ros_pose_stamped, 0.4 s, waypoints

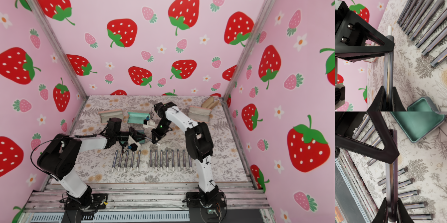R 285 -33 111, -32 41 -85, 72 -48 -50, 14. L 316 36 107, 17 -91 -36, -45 26 -86, 13. Camera -148 -78 893, 65 -3 -76, -2 -100 3
right_pose: {position: {x: 0.2852, y: -0.0328, z: 0.1115}, orientation: {x: -0.858, y: -0.437, z: 0.049, w: 0.266}}
right_gripper: {position: 0.0143}
left_pose: {position: {x: 0.3156, y: 0.0356, z: 0.1071}, orientation: {x: 0.240, y: -0.790, z: 0.560, w: 0.061}}
left_gripper: {position: 0.0127}

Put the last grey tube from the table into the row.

right_pose: {position: {x: 0.2853, y: -0.0339, z: 0.1104}, orientation: {x: -0.859, y: -0.437, z: 0.051, w: 0.262}}
right_gripper: {position: 0.0000}
left_pose: {position: {x: 0.3156, y: 0.0356, z: 0.1076}, orientation: {x: 0.240, y: -0.790, z: 0.561, w: 0.061}}
left_gripper: {position: 0.0341}
